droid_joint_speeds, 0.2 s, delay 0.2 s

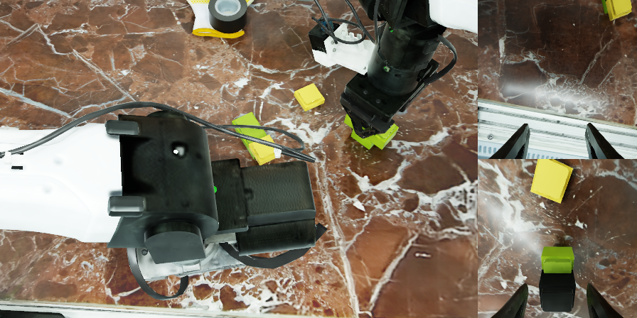R joints 25 106 76 -58 0 -26, 304 -161 59, 2 1 -100, 77 -63 1, 62. L joints -79 88 68 -67 -15 -91, 92 52 123, 26 3 -97, 21 -98 3, 54. Camera -116 -4 711, 47 3 -88, 5 -100 0

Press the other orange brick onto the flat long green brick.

[0.05, 0.00, 0.41, -0.33, -0.04, 0.20, 0.33, 0.00, 0.00, 0.00, 0.00, 0.00, 0.00, 0.43]
